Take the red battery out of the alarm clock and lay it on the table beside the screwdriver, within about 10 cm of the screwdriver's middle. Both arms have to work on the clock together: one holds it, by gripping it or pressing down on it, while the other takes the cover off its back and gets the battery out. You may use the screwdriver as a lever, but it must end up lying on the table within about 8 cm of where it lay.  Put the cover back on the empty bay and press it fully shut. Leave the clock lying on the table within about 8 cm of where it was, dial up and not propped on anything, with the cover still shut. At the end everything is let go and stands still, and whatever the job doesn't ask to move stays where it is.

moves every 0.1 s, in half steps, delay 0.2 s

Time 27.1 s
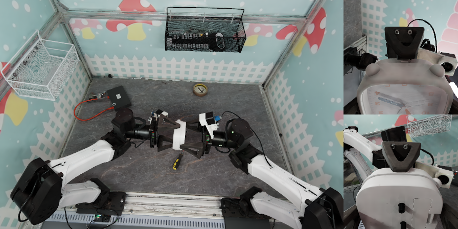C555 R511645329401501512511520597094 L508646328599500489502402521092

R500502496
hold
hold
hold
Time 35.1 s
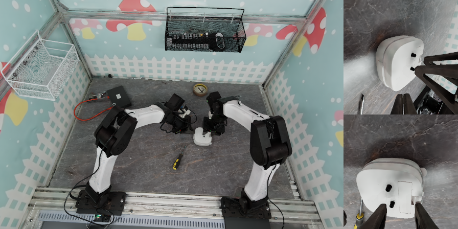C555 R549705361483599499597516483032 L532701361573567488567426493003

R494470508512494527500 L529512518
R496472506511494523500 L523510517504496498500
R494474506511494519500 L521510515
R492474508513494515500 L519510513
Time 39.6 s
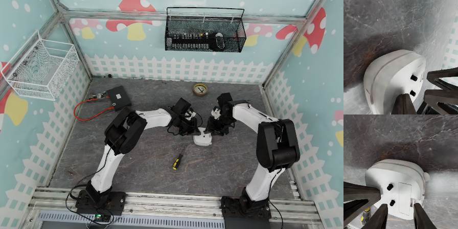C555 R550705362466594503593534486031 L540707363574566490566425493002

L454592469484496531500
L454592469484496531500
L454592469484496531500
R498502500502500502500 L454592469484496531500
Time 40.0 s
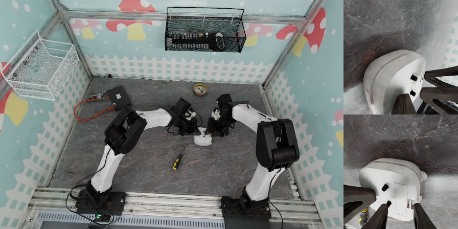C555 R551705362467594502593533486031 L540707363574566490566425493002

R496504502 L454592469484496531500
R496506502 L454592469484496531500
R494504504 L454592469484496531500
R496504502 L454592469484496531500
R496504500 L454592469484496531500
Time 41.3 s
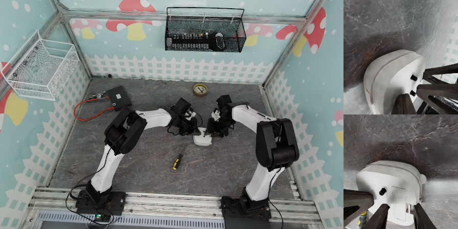C555 R551707362467594503593533485031 L540707363574566490566425493002

R488496503 L454592469484496531500
R488496503 L454592469484496531500
R488496503 L454592469484496531500
R488496503 L454592469484496531500
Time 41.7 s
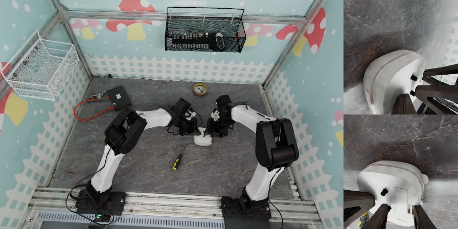C555 R550707362467594503593533484031 L540707363574566490566425493002

R488494503 L454592469484496531500
R490496503 L454592469484496531500
R490494503 L454592469484496531500
R490494503 L454592469484496531500
R492494502 L454592469484496531500
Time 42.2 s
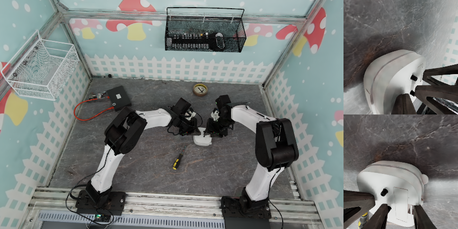C555 R550707362468595504593532485031 L540707363574566490566425493002

R492496502 L454592469484496531500
R492496502 L454592469484496531500
R492496502 L454592469484496531500
R494496502 L454592469484496531500
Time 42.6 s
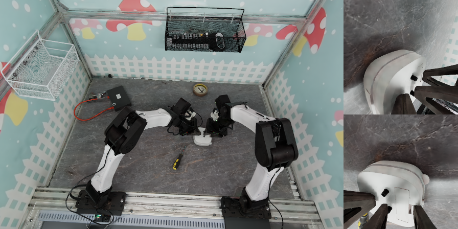C555 R550707362468595503593532485031 L540707363574566490566425493002

R494496502 L454592469484496531500
R494496502 L454592469484496531500
R494496502 L454592469484496531500
R494496502 L454592469484496531500
R494496502 L454592469484496531500
R494496502 L454592469484496531500
R494496502 L454592469484496531500
R494496502 L454592469484496531500
R494496502 L454592469484496531500
R494496502 L454592469484496531500
R494496502 L454592469484496531500
R498496502 L454592469484496531500
R502496500 L454592469484496531500
R504494502 L454592469484496531500
R504492500 L454592469484496531500
R504492500 L454592469484496531500
R504492500 L454592469484496531500
R504492500 L454592469484496531500
R504492500 L454592469484496531500
R504492500 L454592469484496531500
R502494500 L454592469484496531500
R502494500 L454592469484496531500
R504494500 L454592469484496531500
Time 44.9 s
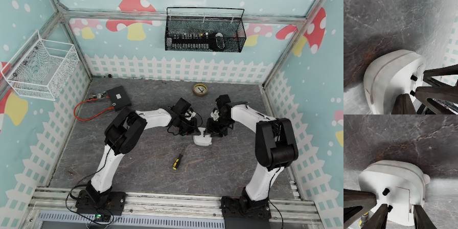C555 R550707362467594503593533485031 L540707363574566490566425493002

R502494500 L454592469484496531500
R502494500 L454592469484496531500
R502496500 L454592469484496531500
R504498500 L454592469484496531500
R504502500 L454592469484496531500
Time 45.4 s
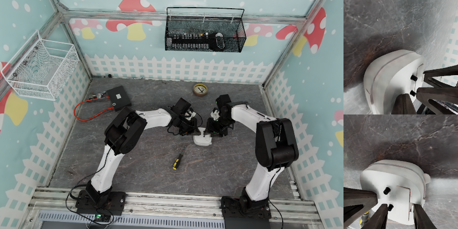C555 R550706362466594503593534485031 L540707363574566490566425493002

R510510499 L454592469484496531500
R512512499500502494500 L454592469484496531500
R512512499500502494500 L454592469484496531500
R512512499500502494500 L454592469484496531500
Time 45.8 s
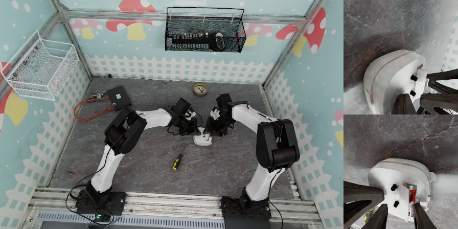C555 R548704362463593504592537486031 L540707363574566490566425493002

R512512499500502494500 L454592469484496531500
R512512499498502494500 L454592469484496531500
R510512497498502494500 L454592469484496531500
R510512493496502496500 L454592469484496531500
R508510492 L454592469484496531500
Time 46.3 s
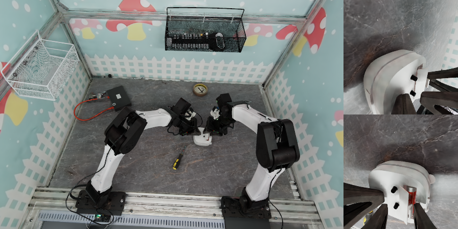C555 R549704363464593505592536486031 L540707363574566490566425493002

R508510492 L454592469484496531500
R504506494 L454592469484496531500
R502506496 L454592469484496531500
R504504496 L454592469484496531500
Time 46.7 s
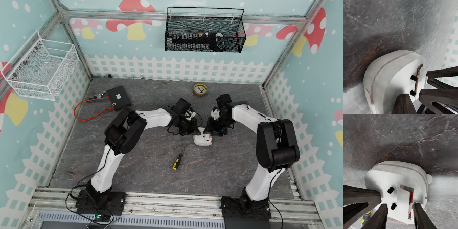C555 R549705363465594505593535486031 L540707363574566490566425493002

R508504496 L454592469484496531500
R510502497 L454592469484496531500
R512502497 L454592469484496531500
R510496495 L454592469484496531500
R508492494 L454592469484496531500
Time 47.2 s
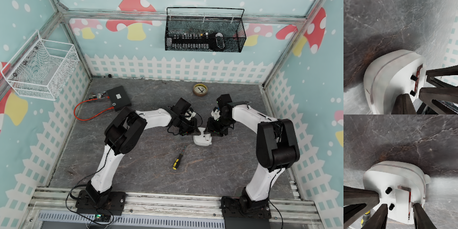C555 R550705363465594505592535485031 L540707363574566490566425493002

R506486494498498498505 L454592469484496531500
R506482496500498496505 L454592469484496531500
R504482500499498488500 L454592469484496531500
R502480506501498480500 L454592469484496531500
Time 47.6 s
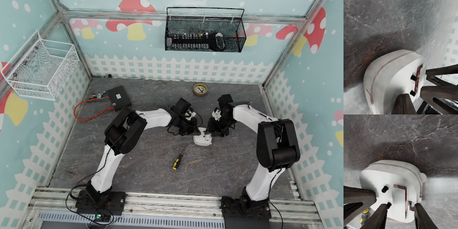C555 R551706362466594503593534484034 L540707363574566490566425493002

R501480512501498474500 L454592469484496531500
R499486512498498470500 L454592469484496531500
R502496508496500466500 L454592469484496531500
R506500504494502464500 L454592469484496531500
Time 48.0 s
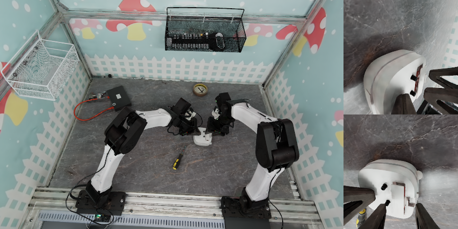C555 R551704363476597503596524486035 L540707363574566490566425493002

R508498504494504464500 L454592469484496531500
R508494506496504464500 L454592469484496531500
R508492506498504472500 L454592469484496531500
R508492502499504482500 L454592469484496531500
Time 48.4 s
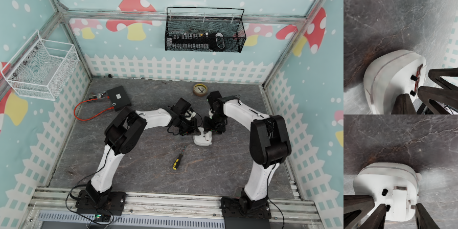C555 R551705363490599500599510487035 L540707363574566490566425493002

R508492500499504490500 L454592469484496531500
R506492502500504494500 L454592469484496531500
R502492504 L454592469484496531500
R502492504 L454592469484496531500
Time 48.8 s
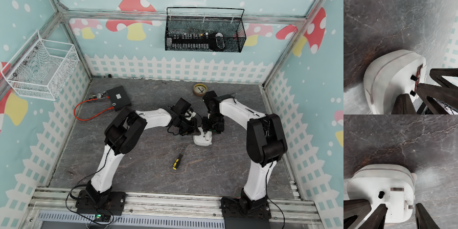C555 R552705363498600499599502486035 L540707363574566490566425493002

R500492504 L454592469484496531500
R500494502 L454592469484496531500
L454592469484496531500
L454592469484496531500
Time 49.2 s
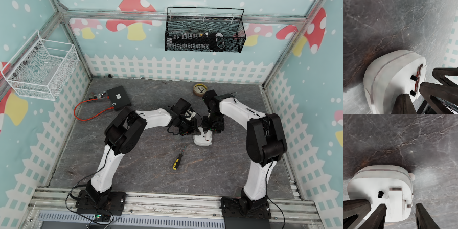C555 R552704364499600499599501485035 L540707363574566490566425493002

L454592469484496531500
L454592469484496531500
R494506498 L454592469484496531500
R492510496 L454592469484496531500
R492514496500498500500 L454592469484496531500
R494518496 L454592469484496531500
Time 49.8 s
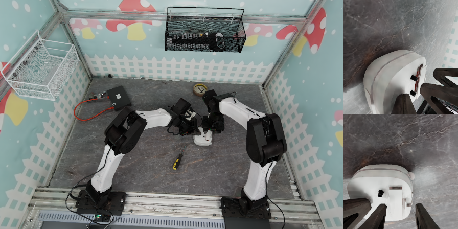C555 R552704363500600499599500485035 L540707363574566490566425493002

R498522498 L454592469484496531500
R500524498 L454592469484496531500
R502520496 L454592469484496531500
R502516496 L454592469484496531500
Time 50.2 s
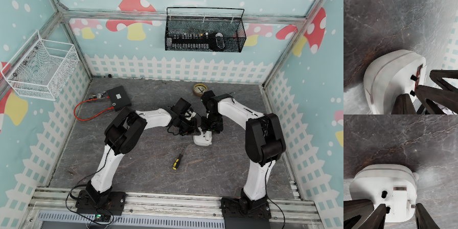C555 R550705363500600499599500486035 L540707363574566490566425493002

R502512496 L454592469484496531500
R502512496 L454592469484496531500
R502512496 L454592469484496531500
R502508498 L454592469484496531500
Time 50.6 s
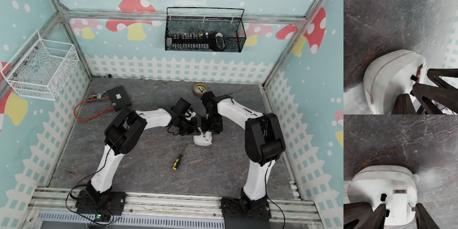C555 R551706363500600499599500486035 L540707363574566490566425493002

L454592469484496531500
L454592469484496531500
L454592469484496531500
L454592469484496531500
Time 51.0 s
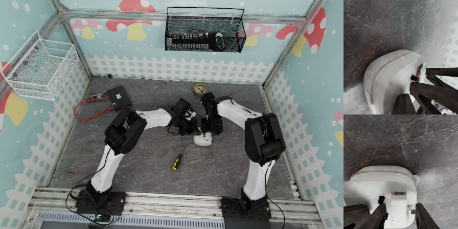C555 R551707363500600499599500486035 L540707363574566490566425493002

R500500498498500500495 L454592469484496531500
R500500498498500500495 L454592469484496531500
R500500498500500500490 L454592469484496531500
R500500498498500500490 L454592469484496531500
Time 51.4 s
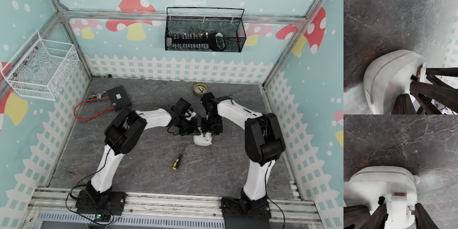C555 R551707363500600499599500486032 L540707363574566490566425492002

R500500498498500500490 L454592469484496531500
R500500498500500500490 L454592469484496531500
R498498500500500500490 L454592469484496531500
R498500500500500500495 L454592469484496531500
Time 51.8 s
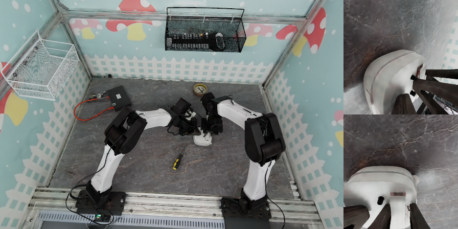C555 R551707363500600499599500486021 L540707363574566490566425492002

R498498500500500500495 L454592469484496531500
R500492500500500500495 L454592469484496531500
R498484500500500500505 L454592469484496531500
R500476500 L454592469484496531500
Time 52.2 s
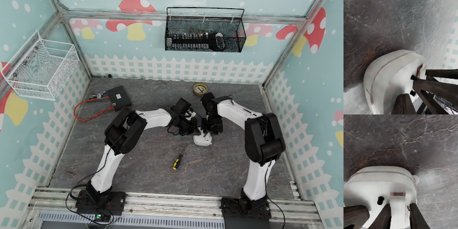C555 R551707363500600499599500486021 L540707363574566490566425492002

R500466500 L454592469484496531500
R512464507500512500500 L454592469484496531500
R523462515502524502500 L454592469484496531500
R544470526502542502500 L454592469484496531500
R560480533502558500500 L454592469484496531500
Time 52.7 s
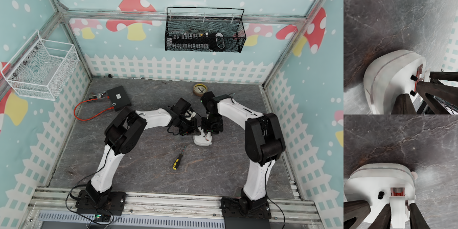C555 R551705363501600498598499483021 L540707363574566490566425492002

R570488536502568500500 L454592469484496531500
R570496538502572500500 L454592469484496531500
R570502536500574500500 L454592469484496531500
R570502538502574500500 L454592469484496531500
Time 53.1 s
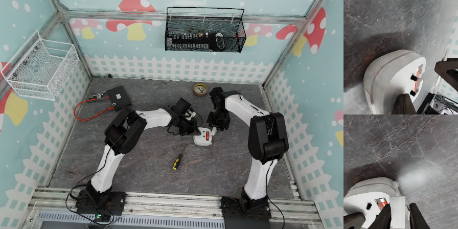C555 R562703368500600498589499454021 L540707363574566490566425492002

R560510535502566500500 L454592469484496531500
R550518529502556500500 L454592469484496531500
R529534520502538500500 L454592469484496531500
R515546519504524500500 L454592469484496531500
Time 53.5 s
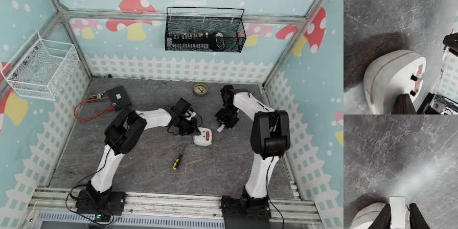C555 R572706372500600497568498427021 L540707363574566490566425492002

R507546518506512500500 L454592469484496531500
R507546510506506500500 L454592469484496531500
R507536510506504500500 L454592469484496531500
R505528512506504502500 L454592469484496531500
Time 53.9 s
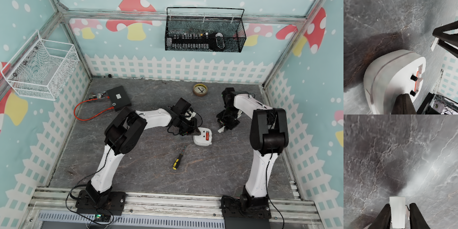C555 R573713373500600496561497421021 L540707363574566490566425492002

R505516514506502502500 L454592469484496531500
R505510510 L454592469484496531500
R506506506 L454592469484496531500
R506504504 L454592469484496531500
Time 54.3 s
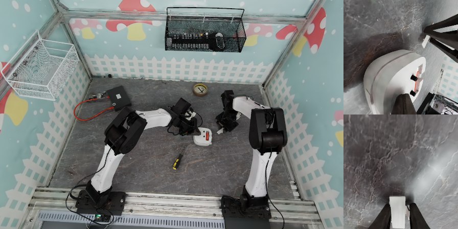C555 R573716374500600498561499421021 L540707363574566490566425492002

R506504502 L454592469484496531500
R506504500 L454592469484496531500
R504502500 L454592469484496531500
L454592469484496531500
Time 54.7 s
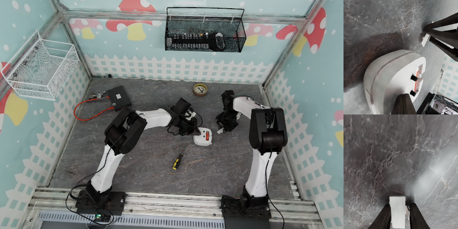C555 R574716374499600499561500420021 L540707363574566490566425492002

L454592469484496531500
L454592469484496531500
R500500500500500500520 L454592469484496531500
R500500500500500500520 L454592469484496531500
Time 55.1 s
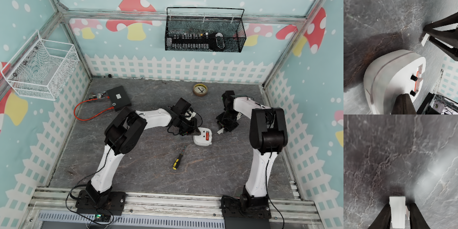C555 R574717374499600499560500420021 L540707363574566490566425492002

R500500500500500500513 L454592469484496531500
L454592469484496531500
L454592469484496531500
L454592469484496531500
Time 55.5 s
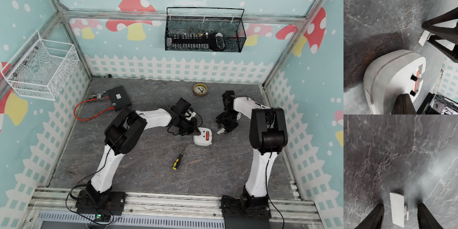C555 R574717374499600499560500420040 L540707363574566490566425492002

R500468500 L454592469484496531500
R500438500 L454592469484496531500
R500408502 L454592469484496531500
R500384506 L454592469484496531500
R504402472504498496500 L454592469484496531500
R508428433502496492500 L454592469484496531500
R513456403499492488500 L454592469484496531500
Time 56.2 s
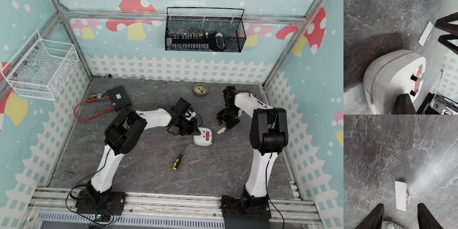C555 R574708375499600499560499420040 L540707363574566490566425492002

R511474419499492488500 L454592469484496531500
R502478430503490486510 L454592469484496531500
R492480434507486484510 L454592469484496531500
R486480423511484481506 L454592469484496531500
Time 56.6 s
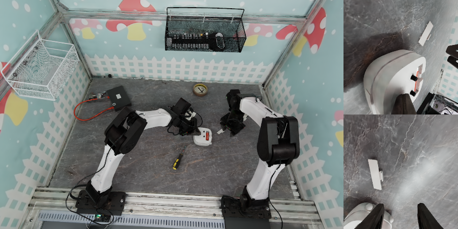C555 R575704362502600496561496421042 L540707363574566490566425492002

R491476448513490483500 L454592469484496531500
R482476459517490483500 L454592469484496531500
R470480462517490479500 L454592469484496531500
R457486444517486477500 L454592469484496531500
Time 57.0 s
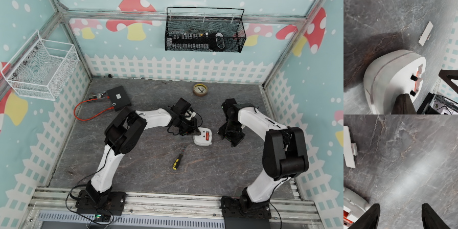C555 R573703350509600497567492426050 L540707363574566490566425492002

R468482462515492481500 L454592469484496531500
R464482472521496483500 L454592469484496531500
R455482479523496481500 L454592469484496531500
R438486467525490479500 L454592469484496531500
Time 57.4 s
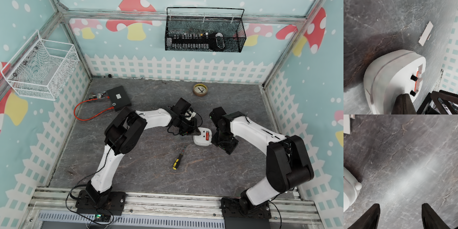C555 R565702341517598503573489432050 L540707363574566490566425492002

R453484479521494483500 L454592469484496531500
R455482486523498485500 L454592469484496531500
R450482493525498487500 L454592469484496531500
R431484490527492484500 L454592469484496531500
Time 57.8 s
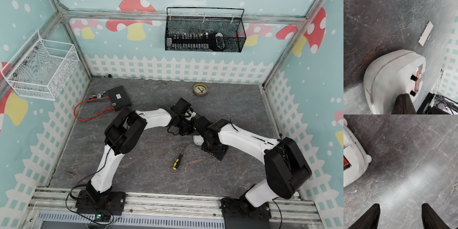C555 R554703335524596512577488438050 L540707363574566490566425492002

R444486495523494487500 L454592469484496531500
R442484503525496489500 L454592469484496531500
R438480507528496490500 L454592469484496531500
R422480506532492490500 L454592469484496531500
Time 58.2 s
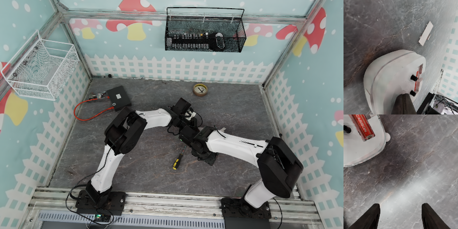C555 R544703332528594520581488443050 L540707363574566490566425492002

R438480505526492493500 L454592469484496531500
R440482507528492492500 L454592469484496531500
R436480510530492494500 L454592469484496531500
R428482510530490494500 L454592469484496531500
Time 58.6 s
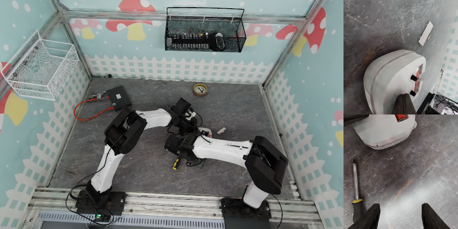C555 R531703331529590532585491447050 L540707363574566490566425492002

R438482507526490497500 L454592469484496531500
R451486511524494499500 L454592469484496531500
R459488512524496499500 L454592469484496531500
R459490512522494499500 L454592469484496531500
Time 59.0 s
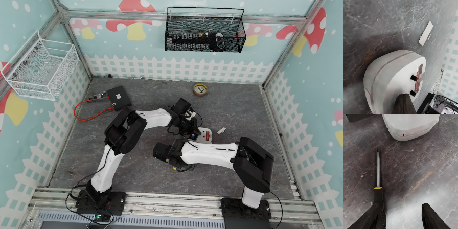C555 R522703331528587540588494452050 L540707363574566490566425492002

R463492510520494501500 L454592469484496531500
R473488512516496501500 L454592469484496531500
R479490513514498501500 L454592469484496531500
R485494513514500501500 L454592469484496531500
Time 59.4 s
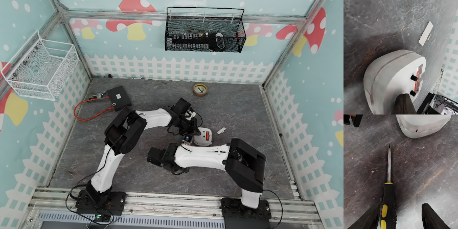C555 R517705330528584546589496455050 L540707363574566490566425492002

R487498511512498501500 L454592469484496531500
R488502509512498501500 L454592469484496531500
R490504507510498499500 L454592469484496531500
R496504504510498497500 L454592469484496531500
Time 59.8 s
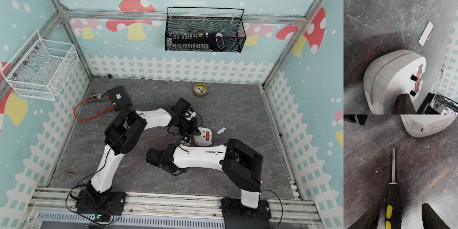C555 R515706331526584548589498454050 L540707363574566490566425492002

R500500504510498497500 L454592469484496531500
R500496504510500497500 L454592469484496531500
R500492504508500498500 L454592469484496531500
R500490504508500498500 L454592469484496531500
